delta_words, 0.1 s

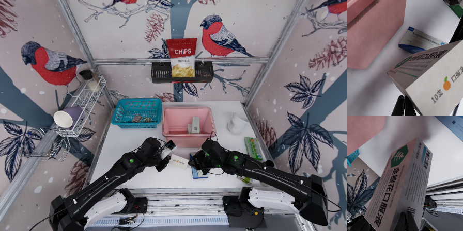R 83 710 284, -66 71 23, 37 58 -72, 0. L -28 706 308, 60 72 37, 54 -2 -84, 0. Camera 886, 0 76 65, 100 0 0

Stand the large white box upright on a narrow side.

R left 28 up 20 away 11 tipaway 6 tipleft 7 L right 11 up 15 near 11 tipaway 1 cw 5 tipright 6
